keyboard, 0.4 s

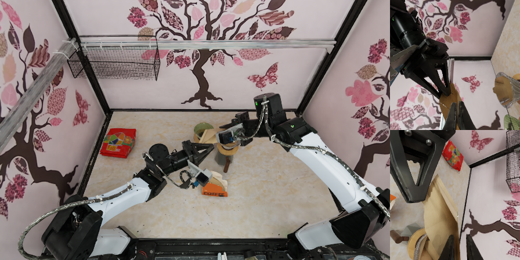R 102 552 473, -72 54 43, -21 -76 61, 16. L 50 587 420, 91 -8 41, 6 100 6, 1. Camera 885, 0 76 65, 100 0 0

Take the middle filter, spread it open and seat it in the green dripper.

R> a1 f1 w1 x5 L> x1
